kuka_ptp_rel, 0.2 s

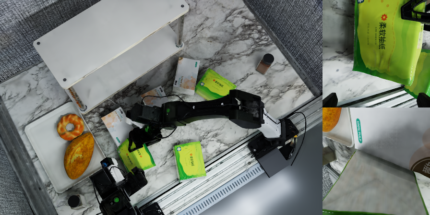R joints 54 123 89 -24 -29 63, 235 165 86, -11 66 -74, -4 -75 -66, 56. L joints 3 42 35 -67 26 -4, 138 239 119, 26 -42 -87, 1 -90 44, 90. Camera -46 227 1465, 25 -15 -96, -52 -85 0

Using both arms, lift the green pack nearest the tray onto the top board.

R: PTP_REL {A1 -0.15, A2 -0.63, A3 0.21, A4 -0.88, A5 0.10, A6 -0.37}
R: GRIP(37.9)
L: PTP_REL {A1 4.06, A2 0.71, A3 2.46, A4 -3.61, A5 1.26, A6 4.54}
L: GRIP(90.0)
